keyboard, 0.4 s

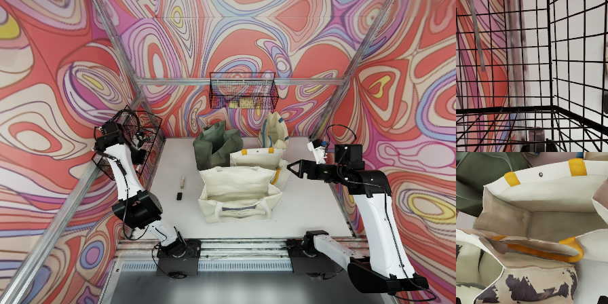R 275 545 359, -54 62 57, 83 50 25, 92. L -422 606 445, -16 92 35, 98 19 -5, 9. Camera 893, -1 77 63, 100 1 0

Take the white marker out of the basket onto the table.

L> x7
